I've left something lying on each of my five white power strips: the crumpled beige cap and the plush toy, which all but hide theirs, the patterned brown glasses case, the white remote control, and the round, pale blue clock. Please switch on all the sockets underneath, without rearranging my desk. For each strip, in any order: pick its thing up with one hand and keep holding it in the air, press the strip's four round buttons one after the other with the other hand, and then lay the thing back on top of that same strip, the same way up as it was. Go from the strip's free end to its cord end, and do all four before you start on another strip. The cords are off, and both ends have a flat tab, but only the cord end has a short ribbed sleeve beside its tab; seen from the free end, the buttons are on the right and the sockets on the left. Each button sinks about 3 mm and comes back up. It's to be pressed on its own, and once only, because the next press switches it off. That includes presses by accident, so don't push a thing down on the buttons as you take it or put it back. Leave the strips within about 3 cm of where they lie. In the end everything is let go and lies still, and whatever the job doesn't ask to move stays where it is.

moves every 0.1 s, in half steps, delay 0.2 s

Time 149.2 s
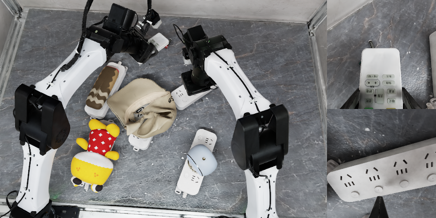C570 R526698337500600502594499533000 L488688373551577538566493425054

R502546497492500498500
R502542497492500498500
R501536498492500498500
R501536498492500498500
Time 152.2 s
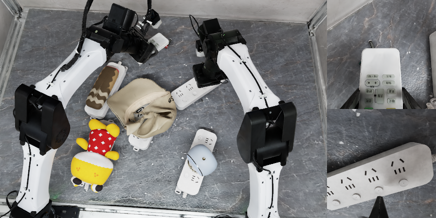C570 R535697344499600506597499525000 L488688373551577538566493425054

R500458504510500503500
R500458504510500503500
R500460504510500503500
R500460504508500502500
R500462504509500501500
R500468504508500502500
R501480503
R500496500
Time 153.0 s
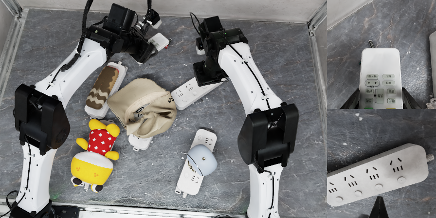C570 R535694344499600508597499525000 L488688373551577538566493425054

R498508499
R498512499
R501510498
R501510498
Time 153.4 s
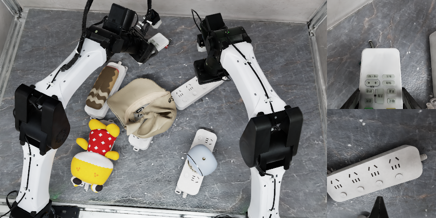C570 R535691344498599511597499525000 L488688373551577538566493425054

R500510500
R498510499
R498510499
R500510500
R501510498
R501522498494500499500
R500536496490500497500
R500548496489500496500
R501556494486500496500
R503554495486500496500
R503546495489500496500
R501540494490500497500
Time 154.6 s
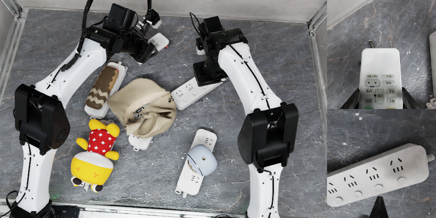C570 R535697344499600506597499525000 L488688373551577538566493425054

R501534494492500498500
R503534495492502498500
R504538493492502498500
R504536493494500499500
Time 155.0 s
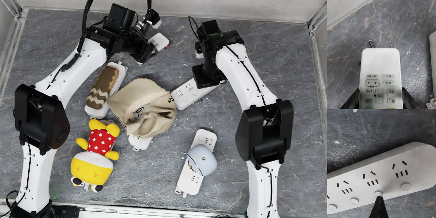C570 R535700343500600503597499525000 L488688373551577538566493425054

R501530494
R501522498
R501518498
R501518498
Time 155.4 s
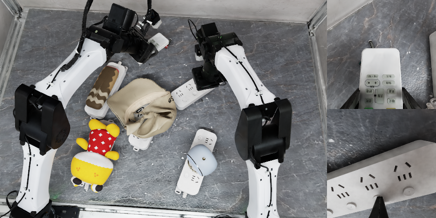C570 R535703343500600502597499525000 L488688373551577538566493425054

R499518497
R499516497
R501516498
R501514498
R501514498
R499512497
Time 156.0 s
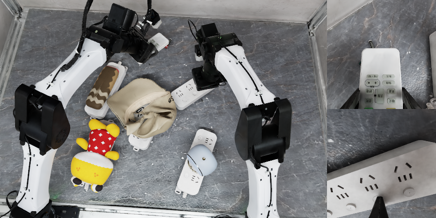C570 R535703343500600502597499525000 L488688373551577538566493425054

R499512497
R499512497
R501512498
R501512498
R501512498
R499512497
R499512497
R498474503504500500500
R498434511512502503500
R504418516519502504500
R510402522523504504500
R530408535525510506500
R550408549526516504500
R554416549523516504500
R545430541520514502500
